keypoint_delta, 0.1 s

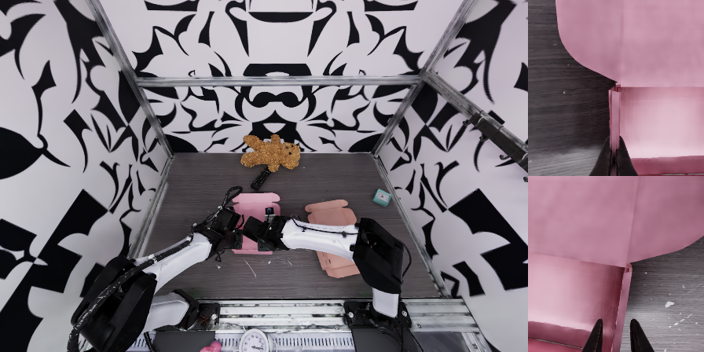R 33 756 283, 2 94 34, 100 -5 6, 26. L -111 768 295, 16 92 36, 99 -15 -5, 5. Camera 802, 0 78 62, 100 0 0

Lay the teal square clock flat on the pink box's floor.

R527452495474493507504498509 L499502500490501501499499500
